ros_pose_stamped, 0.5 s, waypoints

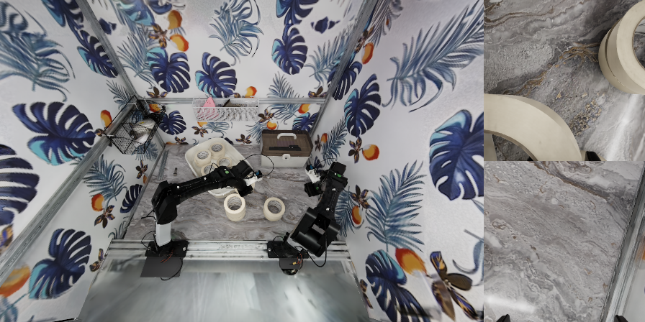R 265 -445 164, 42 0 -91, 28 -95 12, 64. L 263 -112 145, 19 -46 -87, -91 -42 2, 26. Camera -152 -79 891, 64 1 -77, 1 -100 0
right_pose: {position: {x: 0.2646, y: -0.4448, z: 0.1636}, orientation: {x: 0.965, y: 0.150, z: 0.213, w: 0.031}}
right_gripper: {position: 0.0641}
left_pose: {position: {x: 0.2634, y: -0.1124, z: 0.1453}, orientation: {x: 0.815, y: -0.519, z: 0.211, w: 0.148}}
left_gripper: {position: 0.0264}

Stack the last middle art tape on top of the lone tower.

right_pose: {position: {x: 0.2648, y: -0.4448, z: 0.1636}, orientation: {x: 0.965, y: 0.151, z: 0.213, w: 0.031}}
right_gripper: {position: 0.0650}
left_pose: {position: {x: 0.1747, y: -0.2685, z: 0.1440}, orientation: {x: 0.800, y: -0.527, z: 0.240, w: 0.155}}
left_gripper: {position: 0.0000}
